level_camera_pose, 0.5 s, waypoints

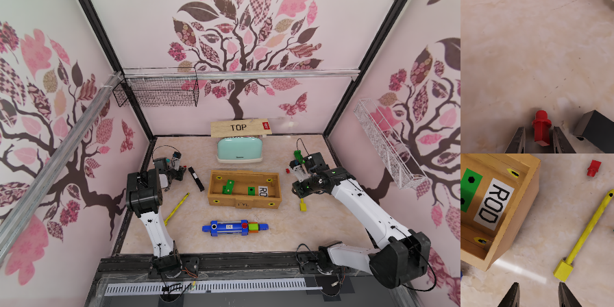R 287 730 394, -16 93 33, 91 1 41, 36. L -282 871 607, 28 60 75, 94 -1 -34, 25. Camera 888, -1 77 64, 100 1 0
R572682349484593533591501541036 L430718402528560575594499466025

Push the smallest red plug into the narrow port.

R571682349485593533591500541062 L430718402528560575594499466000
